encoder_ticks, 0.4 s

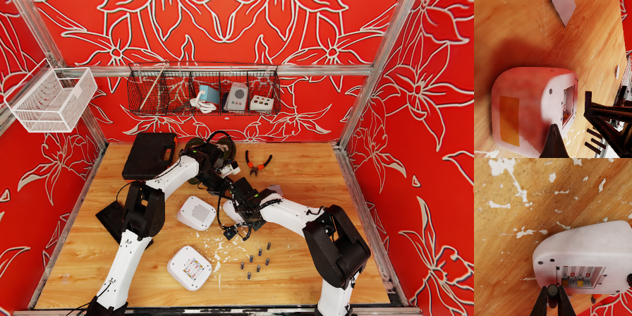R joints 38 104 67 -34 11 -96, 334 -97 57, 37 2 -93, 70 65 29, 9. L joints -27 144 126 -63 44 6, 408 -33 66, -21 -67 -71, -50 -55 67, 0. Camera -110 -45 873, 67 0 -75, 0 -100 0
2476,3234,2811,1658,2175,955,9,1743,3691,3484,1329,2547,2112,0

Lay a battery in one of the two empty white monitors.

2482,3255,2813,1709,2200,939,0,1745,3711,3479,1330,2521,2111,0
